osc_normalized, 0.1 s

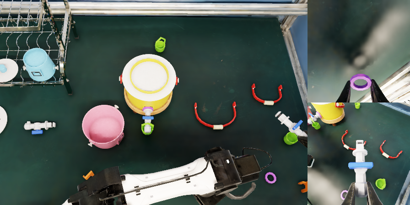R 217 -416 190, 60 48 -64, 63 -77 1, 19. L 117 -163 41, -1 1 -100, -83 -56 0, 31. Camera -4 4 866, 43 -6 -90, -3 -100 5

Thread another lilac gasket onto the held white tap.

[0.000, 0.000, 0.000, 0.000, 0.000, 0.000, 0.89, 0.000, 0.000, 0.000, 0.000, 0.000, 0.000, 0.62]
